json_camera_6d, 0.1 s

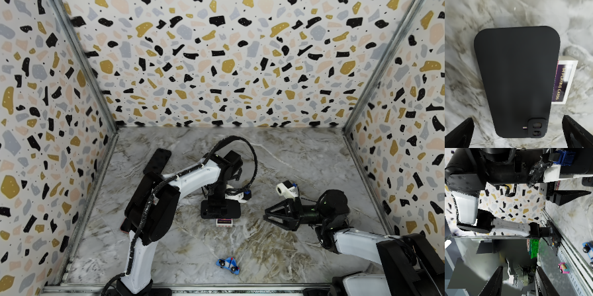R 139 200 742, -100 0 -2, -2 67 74, 35. L -17 207 915, -1 65 76, -1 76 -65, 91. Camera 889, 1 -65 -76
{"right": {"position": [0.139, 0.200, 0.742], "rotation": [-0.013, -0.743, 0.669, -0.017, 0.670, 0.743], "gripper": 0.035}, "left": {"position": [-0.017, 0.207, 0.915], "rotation": [1.000, 0.015, 0.003, -0.009, 0.762, -0.647], "gripper": 0.091}}

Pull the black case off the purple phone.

{"right": {"position": [0.139, 0.200, 0.742], "rotation": [-0.013, -0.744, 0.668, -0.018, 0.668, 0.744], "gripper": 0.035}, "left": {"position": [-0.018, 0.220, 0.926], "rotation": [1.000, -0.013, 0.015, 0.020, 0.751, -0.660], "gripper": 0.093}}
